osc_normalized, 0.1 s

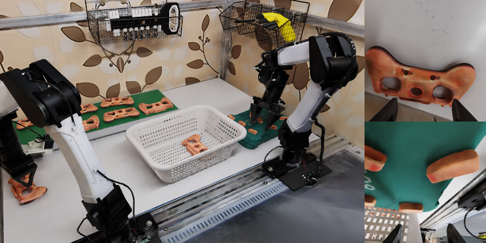R 137 -278 96, -10 44 -89, -96 -26 -2, 52. L 313 489 52, 6 -1 -100, -92 -38 -5, 61. Camera -474 383 634, 74 -42 -52, -49 -87 -1

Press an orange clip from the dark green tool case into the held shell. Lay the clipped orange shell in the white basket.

[0.046, -0.030, 0.033, 0.009, 0.015, -0.008, -0.14, -0.001, -0.005, 0.016, 0.006, -0.056, 0.099, -0.35]
